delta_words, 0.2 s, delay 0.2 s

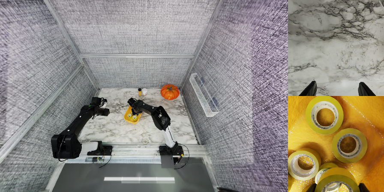R -72 825 470, -5 96 29, 94 -5 33, 48. L -364 740 419, 6 91 40, 99 0 -14, 56. Camera 878, 0 76 65, 100 0 0

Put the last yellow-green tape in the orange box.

R left 16 down 7 away 13 tipaway 1 ccw 1 tipleft 3 close 14 L tipaway 0 close 1
